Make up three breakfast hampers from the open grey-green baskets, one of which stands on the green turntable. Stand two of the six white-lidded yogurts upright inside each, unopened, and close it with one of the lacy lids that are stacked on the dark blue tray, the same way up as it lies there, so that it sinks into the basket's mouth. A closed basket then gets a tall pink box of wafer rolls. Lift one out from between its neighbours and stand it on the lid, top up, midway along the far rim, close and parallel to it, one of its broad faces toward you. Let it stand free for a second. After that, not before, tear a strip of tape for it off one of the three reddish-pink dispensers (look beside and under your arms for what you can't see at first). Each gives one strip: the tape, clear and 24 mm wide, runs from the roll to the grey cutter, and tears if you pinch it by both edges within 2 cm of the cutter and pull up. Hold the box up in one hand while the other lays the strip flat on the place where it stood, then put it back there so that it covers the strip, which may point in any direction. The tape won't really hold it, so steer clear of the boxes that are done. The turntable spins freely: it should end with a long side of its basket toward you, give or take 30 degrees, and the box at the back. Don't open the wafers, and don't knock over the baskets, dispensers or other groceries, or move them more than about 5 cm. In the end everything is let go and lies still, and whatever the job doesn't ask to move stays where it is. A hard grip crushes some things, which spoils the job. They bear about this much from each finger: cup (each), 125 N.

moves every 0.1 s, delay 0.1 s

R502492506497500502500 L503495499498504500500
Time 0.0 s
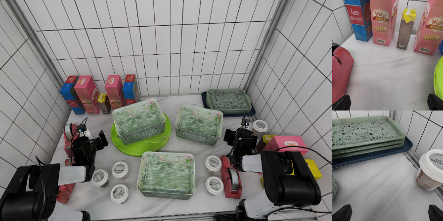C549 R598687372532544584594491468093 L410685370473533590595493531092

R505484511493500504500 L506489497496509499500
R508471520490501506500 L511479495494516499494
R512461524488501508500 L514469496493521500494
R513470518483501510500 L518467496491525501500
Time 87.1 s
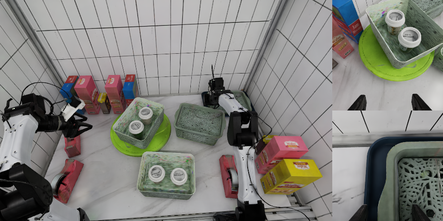C549 R573696440496580560600500507051 L420647360561563549565496424055

R500504500500500500460
R499502500500500500460
R500500501500500500475
R500500501500500500476
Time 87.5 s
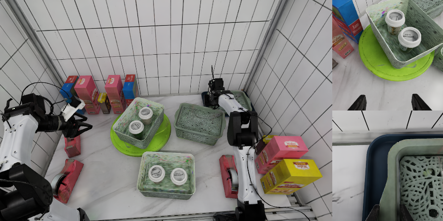C549 R573697439495580560600500507025 L420647360561563549565496424055

R500500501500500500476
R500500501500501500476
R500486500
R500473499
R495452494500499500490
R491433490
R481423482502496500490
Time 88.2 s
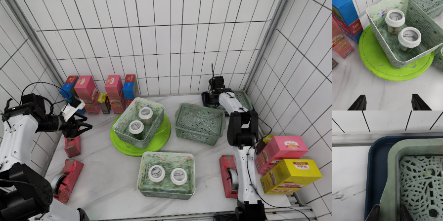C549 R573694439495581558600500507025 L420647360561563549565496424055

R485431484503497500490
R476421480505495500490
R479433487506495500490
R473430481506494500490
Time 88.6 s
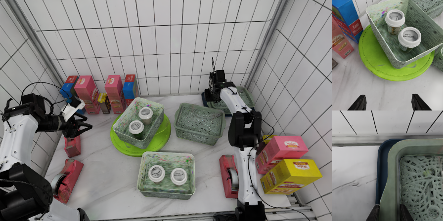C549 R570683434494583556600501509025 L420647360561563549565496424055

R468423477506492500490
R474432479506494500490
R466429474507491500490
R461430469507489500490
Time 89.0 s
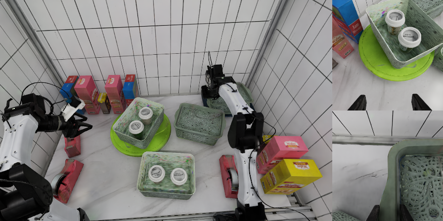C549 R563671430490582556599501515025 L420647360561563549565496424055

R458438464505487500490
R457446463505486500490
R459455464504486500490
R473466473503490500490
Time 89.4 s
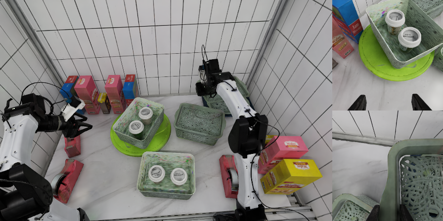C549 R551659422483581557596501527025 L420647360561563549565496424055

R473469474504490500490
R471471471504489501490
R464468466505487501490
R469463475507489502490
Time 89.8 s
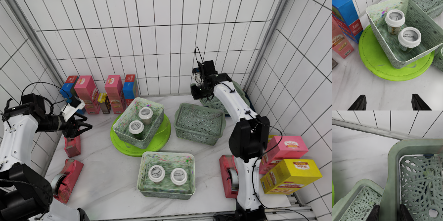C549 R544658414478582552593501536025 L420647360561563549565496424055

R467462476509488502490
R467466475508488502490
R463470470507486502490
R470469478508489502490
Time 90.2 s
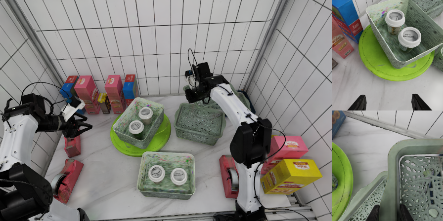C549 R535655407472582550588502547025 L420647360561563549565496424055

R468468477508488503490
R468468477508488503490
R463470472508487503490
R469470477508489503490
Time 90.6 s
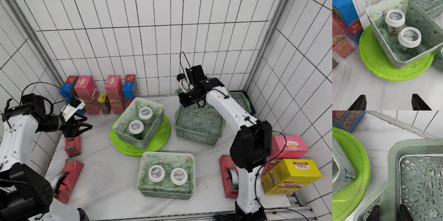C549 R526655401466582547583502556025 L420647360561563549565496424055

R467470476507489503490
R467470477507489503490
R463471473507489503490
R470471476507491503490
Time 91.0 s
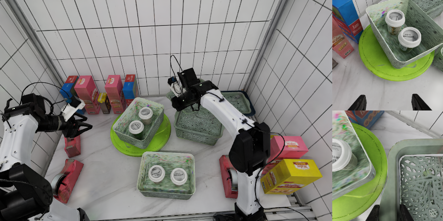C549 R516654395461581543576502565025 L420647360561563549565496424055

R469471475506490503490
R469471476506491504490
R464472474506490503490
R470472478506491503490
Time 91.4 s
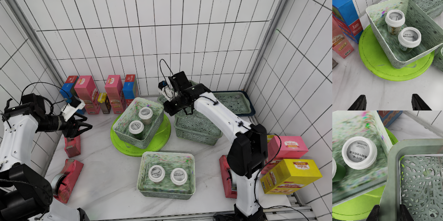C549 R507654389457581539570502572025 L420647360561563549565496424055

R469472477506491504490
R468472479506492504490
R462472476505491503490
R469472481505493503490
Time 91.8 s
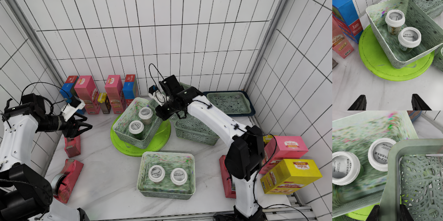C549 R497653383453581536563502578025 L420647360561563549565496424055

R468478481504493503490
R469487481502494501490
R464491478501493500490
R471490482501494500490
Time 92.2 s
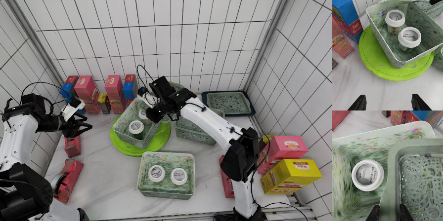C549 R486650377449579533556501583025 L420647360561563549565496424055

R471488480501494500490
R471486480501495500490
R465486478502494501490
R473488481501496501490
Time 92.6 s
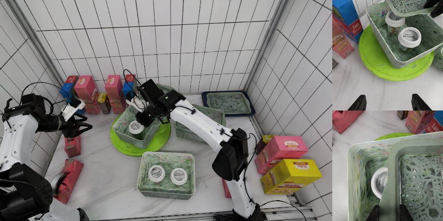C549 R476650372447580529549501587025 L420647360561563549565496424055

R474492480501495500490
R477493483501496500490
R476492484501496500490
R478493483501497500490
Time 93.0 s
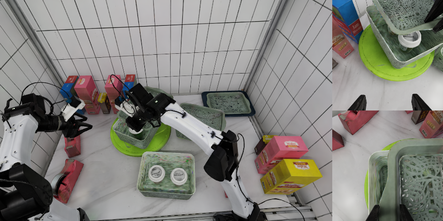C549 R467651367445580525543501590025 L420647360561563549565496424055

R483496485
R491498489501499501490
R495498493
R496500496
